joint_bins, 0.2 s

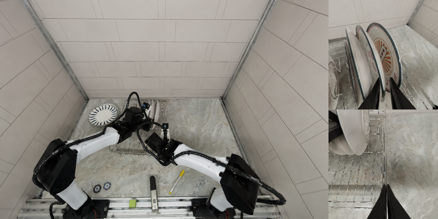R joints 53 90 59 -32 34 46, 294 -76 115, 67 -4 -74, -4 -100 1, 2. L joints -33 101 68 0 3 -8, 417 8 156, 66 -51 -55, -53 -84 14, 18. Camera -52 -61 806, 65 -1 -76, -1 -100 1

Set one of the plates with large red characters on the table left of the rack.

128 128 128 128 128 128 0 130 127 126 130 129 127 0
